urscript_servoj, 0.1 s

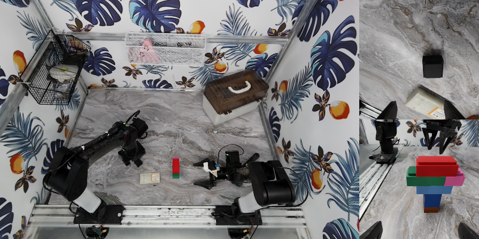R joints 5 88 12 14 -78 -60, 167 -121 76, 1 98 -18, 100 -1 -1, 85. L joints -30 93 64 -65 1 -70, 227 173 86, -8 2 -100, 65 -76 -7, 55. Camera -123 -25 946, 57 -2 -82, 1 -100 2
servoj([0.0941, 1.5301, 0.2175, 0.2468, -1.3639, -1.0555]) # right
rq_move(22) # right
servoj([-0.5303, 1.6264, 1.1250, -1.1292, 0.0196, -1.2143]) # left
rq_move(103) # left

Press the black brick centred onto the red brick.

rq_move(24) # right
servoj([-0.5159, 1.6648, 1.0921, -1.0006, 0.0219, -1.2350]) # left
rq_move(101) # left
